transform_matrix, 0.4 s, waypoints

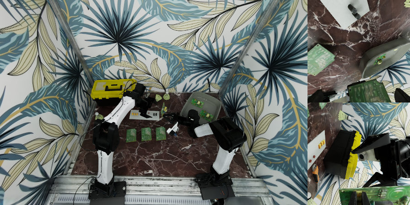R 366 -53 164, 37 93 -3, -22 12 97, 7. L 415 18 176, 10 -63 -77, 76 -45 46, 90. Camera -93 67 887, 63 -6 -78, -9 -100 1
right matrix: -0.901 -0.217 0.375 0.366 0.356 0.122 0.926 -0.053 -0.247 0.968 -0.033 0.164; gripper: 0.007
left matrix: 0.638 0.764 0.100 0.415 0.636 -0.450 -0.627 0.018 -0.434 0.463 -0.773 0.176; gripper: 0.090

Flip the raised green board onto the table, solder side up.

right matrix: -0.915 -0.285 0.284 0.358 0.276 0.070 0.959 -0.048 -0.293 0.956 0.015 0.169; gripper: 0.000
left matrix: 0.384 0.923 -0.005 0.376 0.521 -0.221 -0.825 -0.004 -0.762 0.314 -0.566 0.237; gripper: 0.091
